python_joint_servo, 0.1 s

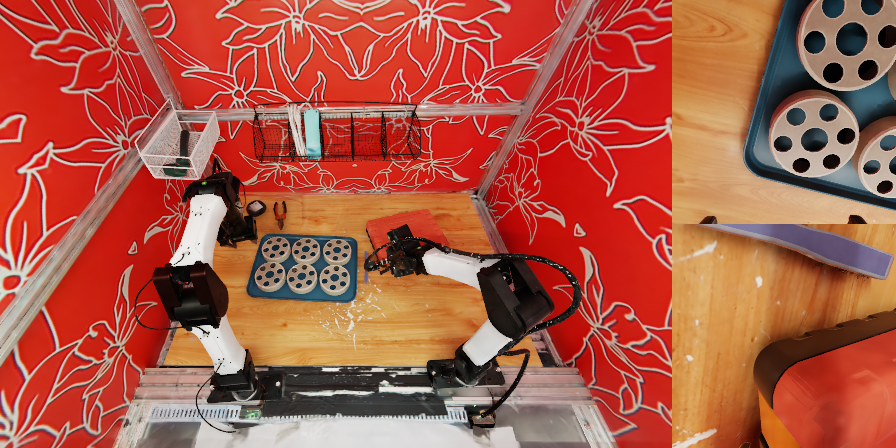R joints 26 93 51 -18 9 -76, 349 -162 51, 51 9 -85, 84 15 52, 38. L joints 1 105 106 -85 0 -8, 357 315 192, 11 -1 -99, 18 -98 3, 59. Camera -143 45 865, 64 -2 -77, -5 -100 -2
right.servo_j([0.462, 1.625, 0.893, -0.315, 0.152, -1.328])
right.gripper.move(0.038)
left.servo_j([0.022, 1.829, 1.845, -1.484, 0.003, -0.147])
left.gripper.move(0.059)

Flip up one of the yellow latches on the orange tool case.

right.servo_j([0.459, 1.609, 0.889, -0.296, 0.159, -1.336])
right.gripper.move(0.055)
left.gripper.move(0.060)
